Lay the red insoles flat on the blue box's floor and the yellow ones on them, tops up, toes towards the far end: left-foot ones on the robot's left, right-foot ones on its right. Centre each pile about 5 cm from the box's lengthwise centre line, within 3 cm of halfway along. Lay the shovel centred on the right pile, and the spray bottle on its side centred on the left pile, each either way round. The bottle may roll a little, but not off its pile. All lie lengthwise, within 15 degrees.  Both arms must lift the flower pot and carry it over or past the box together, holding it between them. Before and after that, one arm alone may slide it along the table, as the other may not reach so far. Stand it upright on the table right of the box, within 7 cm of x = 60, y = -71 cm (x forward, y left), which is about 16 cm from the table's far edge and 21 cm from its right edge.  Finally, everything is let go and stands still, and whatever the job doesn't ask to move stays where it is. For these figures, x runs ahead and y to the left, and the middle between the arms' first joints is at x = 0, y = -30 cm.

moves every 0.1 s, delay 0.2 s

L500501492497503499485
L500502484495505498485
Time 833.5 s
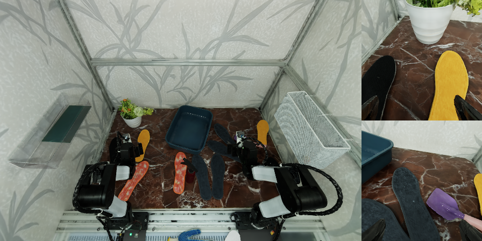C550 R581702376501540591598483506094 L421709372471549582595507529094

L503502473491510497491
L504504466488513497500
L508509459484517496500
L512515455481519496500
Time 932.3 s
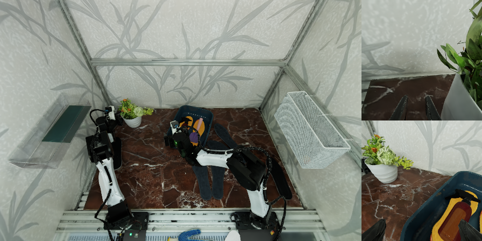C550 R482687384459527587591499542093 L395709441532510594594481471021

R469505508503499499500 L505522498495509499500
R470507506503498499500 L511511498497507500500
R471509505503498498500 L518501497499505501500
R471510506502499498500 L521495497501505501500
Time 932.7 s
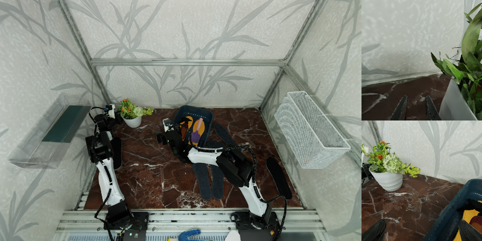C550 R473686388458523588590500543093 L397708441539511591591482463021

R468514507502498498500 L521509497498507500500
R467516507502498497500 L522519499496511499500
R472516504501498496500 L517520499496510499500
R472519504501498496500 L517520499496512499500
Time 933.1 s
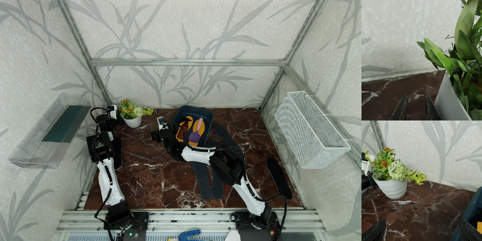C550 R464685393458517589590501543093 L401710441543513590590480460021

R471520504502498496500 L519525497495513498500
R468522506503498497500 L522527497495514498500
R469527505502498496500 L524526496495515498500
R473532503502498496500 L526525495495516498500
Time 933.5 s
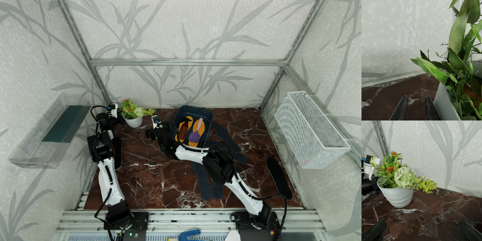C550 R455686397457512589590501543093 L403709442550512586586481453021

R476534502502498496500 L527524495495516498500
R481534501502498497500 L527523494495516498500
R484534500502498497500 L527523493495516498500
R488531499502498497500 L527523492495516498500
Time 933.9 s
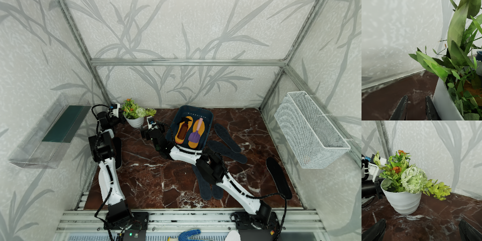C550 R448692400456508590590501544093 L408709442559512580580481444021

R491527499502498498500 L527524492495516499500
R494523499502498499500 L527524491495516499500
R495520499 L528524489495516498500
R496519500 L529524488494516498500
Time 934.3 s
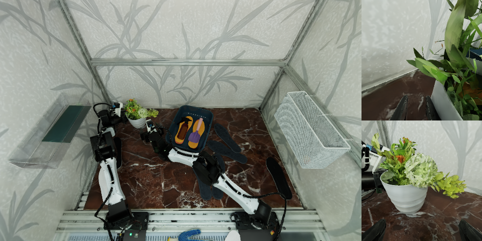C550 R447700401456508590590499544093 L414709442568513572573481435021

R496519500 L529523487494516498500
R497519500501497499500 L527511487497515499500
R497519500501497498500 L525501488499514499500
R498517500500497498500 L522495489500512500500
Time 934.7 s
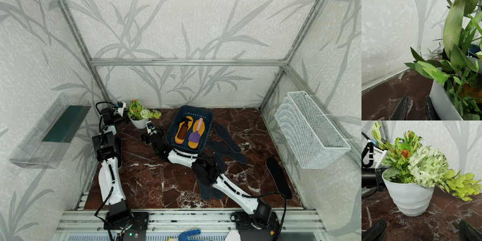C550 R446703401456507590590499544093 L420709440575514564566481427020

R500517501 L521491488500511500500
R500515502 L521489487501510500500
R500516501 L520486486501509500500
R499518500500498498500 L517490487500507499500
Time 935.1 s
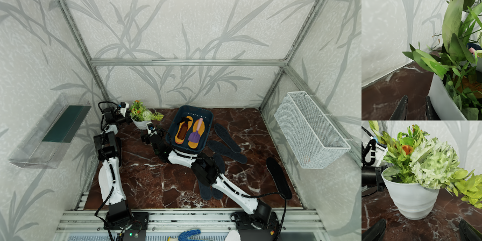C550 R447704402456506590590499544093 L425710438580515559561481423020

R498518499500498498500 L513496489499506499500
R497518499500497498500 L509502490499505498500
R497516499500497498500 L508506490498504498500
R498513499500497498500 L508508490497504498500
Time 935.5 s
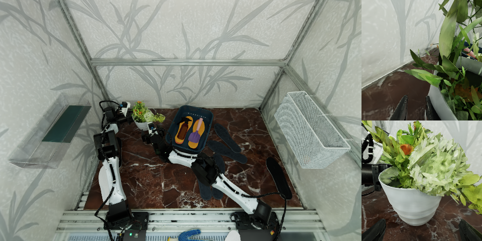C550 R447706403456506590590499544093 L427708436581515557559481421020

R498511499500497498500 L507506491498504498500
R498510499500498498500 L506501493500504499500
R498511499500498498500 L506500493500504499500
R498511498500498498500 L506500493500504499500
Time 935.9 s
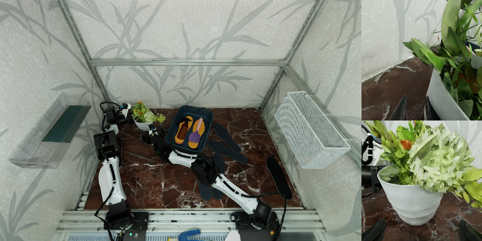C550 R447706403456506590590499544093 L428711435581516556558479422020

R497511498500497498500 L506500493499503498500
R498511498500498498500 L506500493499503498500
R498509499 L506499494499503498500
R499506499 L505495496500503499500
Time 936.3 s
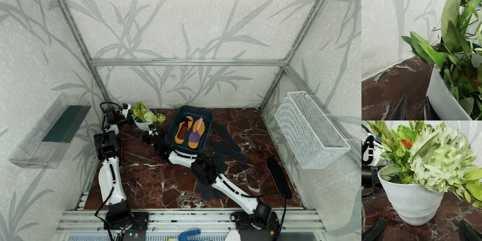C550 R447708403455506589589499545093 L428712435581516556558479422020

L504493498501503499500
R499497500 L503494498
R500496500 L503496499
R500496500 L501498500
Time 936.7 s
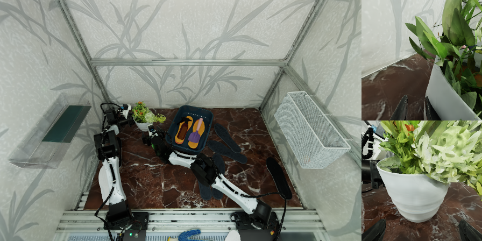C550 R447710402455507589589497546093 L429711434583515554556478420020

R500497500
R500497500
R500497500
R500497500
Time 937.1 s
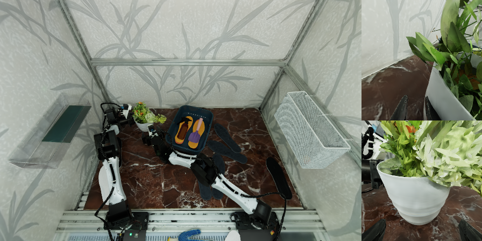C550 R447710402455507589589498546093 L429711433583514553555478420020

R500497500
R500497500
R500497500
R500497500
R500498500
R500498500
R500498500
R500498500
R500498500
R500498500
R502497502 L501500503501498500540
R505497504500502500500 L502499505501497499540
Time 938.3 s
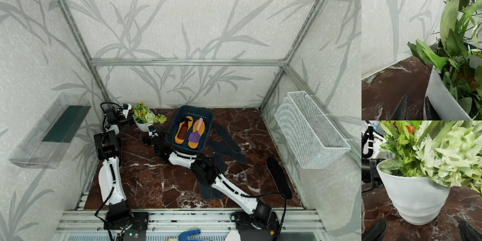C550 R447710402455507589589498546093 L429710433583514553555478419020

R505497504 L502499504502497499540
R506495505 L504500505502497499534
R507493505500503500500 L504501506502496499525
R506490504 L504501507503496499509
